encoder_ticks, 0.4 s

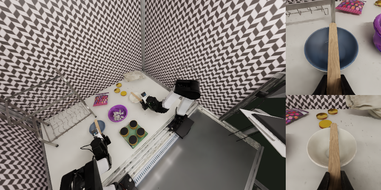R joints 28 90 15 46 26 14, 334 -211 63, 90 -3 -44, -3 -100 0, 19. L joints -19 92 14 48 -5 -3, 335 207 43, 84 -19 -50, -22 -98 1, 19. Camera -33 141 765, 45 -45 -77, -71 -71 0
2368,3071,2221,2575,2346,2206,19,1836,3090,2208,2595,1994,2019,19

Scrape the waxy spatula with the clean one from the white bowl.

2370,3071,2221,2577,2344,2204,0,1838,3093,2206,2600,1989,2017,0
